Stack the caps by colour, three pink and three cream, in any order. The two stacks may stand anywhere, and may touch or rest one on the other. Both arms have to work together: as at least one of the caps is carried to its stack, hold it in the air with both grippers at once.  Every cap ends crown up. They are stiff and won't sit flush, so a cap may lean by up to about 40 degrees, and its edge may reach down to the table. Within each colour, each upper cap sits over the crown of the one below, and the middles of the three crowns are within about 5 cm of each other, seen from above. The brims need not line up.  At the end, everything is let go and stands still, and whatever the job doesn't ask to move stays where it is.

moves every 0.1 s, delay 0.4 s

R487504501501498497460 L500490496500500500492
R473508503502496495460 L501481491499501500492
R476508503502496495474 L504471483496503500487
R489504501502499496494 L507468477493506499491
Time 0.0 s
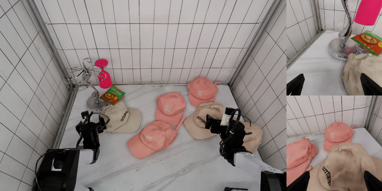C550 R594690371503532595599510494093 L425698371468531590594496535093

R502496501504502497500 L516491475482514497487
R504494501504502498500 L524515475471521495491
R504496500503502498500 L533541473463527490487
R503498500 L538556468459531486491
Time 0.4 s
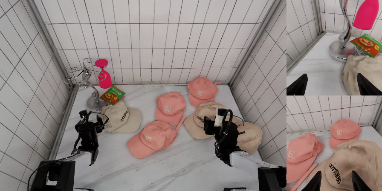C550 R587693371498534594600507499048 L425689366469530590594495533078

R502499499 L543556460460532481487
L547550456462531476491
L551538452466529470491
L552527449468527466495
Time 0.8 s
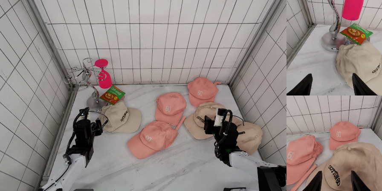C550 R588692372500531595600506498048 L432694360491554584599494514061

L552513449471523461500
L551501450474520457500
L549490455477515453500
L547482460479511449500
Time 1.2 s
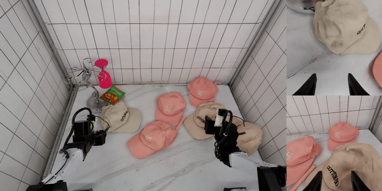C550 R588692371501530595600505497048 L444709348528578556595470495049

L547488474482506451500
L548496486485502454500
L544505493490500465500
L538508498495499476500
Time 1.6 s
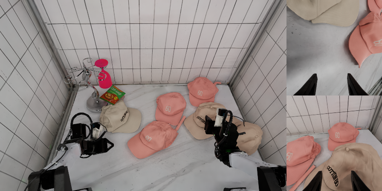C550 R588692371501530595600505497048 L457712335565570530574433496049

L528501506501499484500
L521498510503498489500
L512494510502498492500
L507493506501499494500
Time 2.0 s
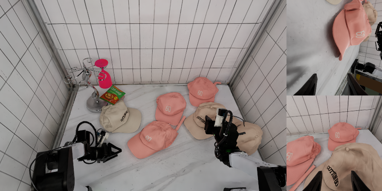C550 R588692371501530595600505497048 L469716329586547521547412508049

L504493504500500495500
L504495499499501496500
L504496497498501496500
L504497496498501496500
